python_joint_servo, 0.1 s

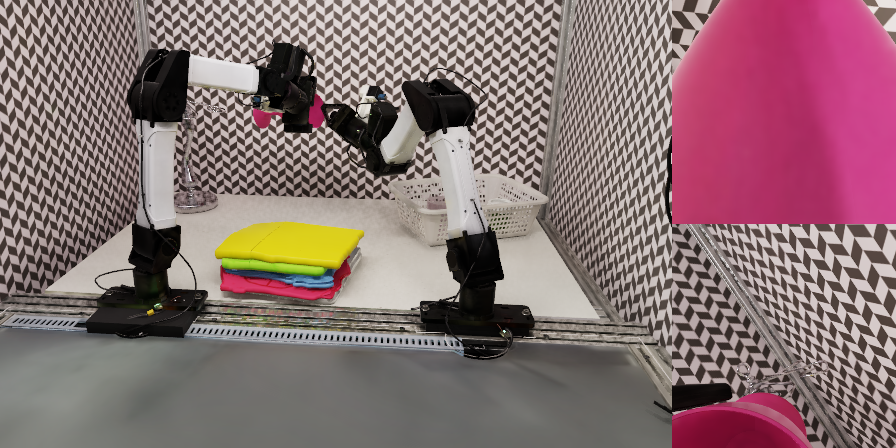R joints 29 116 68 69 -18 43, 472 14 307, 63 70 33, 73 -39 -56, 37. L joints -34 97 86 -12 -20 -99, 466 66 310, 90 -19 -38, 38 -5 92, 83. Camera -955 -148 541, 93 10 -34, 10 -99 0
right.servo_j([0.511, 2.024, 1.194, 1.204, -0.310, 0.758])
right.gripper.move(0.037)
left.servo_j([-0.592, 1.698, 1.507, -0.211, -0.351, -1.736])
left.gripper.move(0.083)

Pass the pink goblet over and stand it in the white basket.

right.servo_j([0.527, 2.095, 1.265, 1.178, -0.280, 0.756])
left.gripper.move(0.078)
